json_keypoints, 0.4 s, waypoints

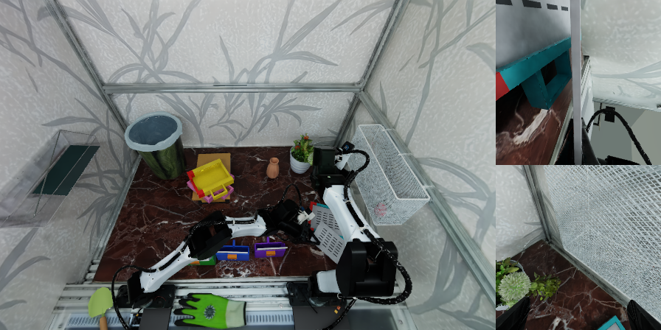R 388 -419 272, 59 -69 -42, -75 -66 1, 91. L 172 -332 61, -40 -86 -31, -14 -27 95, 4. Camera -116 -58 893, 64 -1 -77, -1 -100 0
{"right": {"points": [316.2, -336.5, 322.1, 429.3, -382.7, 271.7, 345.7, -455.5, 272.6]}, "left": {"points": [219.7, -227.9, 97.7, 169.9, -334.7, 72.2, 173.2, -328.3, 49.6]}}

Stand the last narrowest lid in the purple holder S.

{"right": {"points": [316.1, -336.6, 322.1, 429.2, -383.0, 271.8, 345.4, -455.7, 272.8]}, "left": {"points": [221.3, -226.1, 93.5, 172.0, -332.4, 65.5, 174.7, -326.7, 46.5]}}
